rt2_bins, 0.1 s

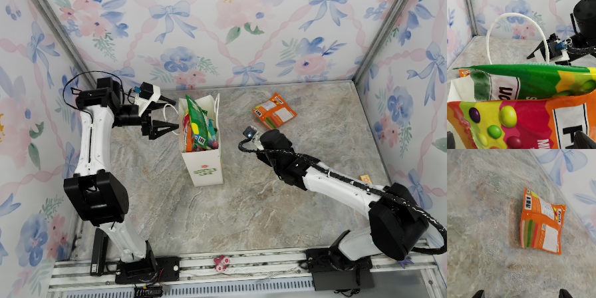R 372 -111 165, 82 6 -56, 47 -63 62, 52. L 379 184 325, 13 -96 -26, -99 -14 1, 83. Camera -103 46 970, 49 0 -87, -5 -100 -2

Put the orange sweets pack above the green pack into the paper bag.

0 140 128 115 106 131 127 113 128 128 128 128 128 128 33
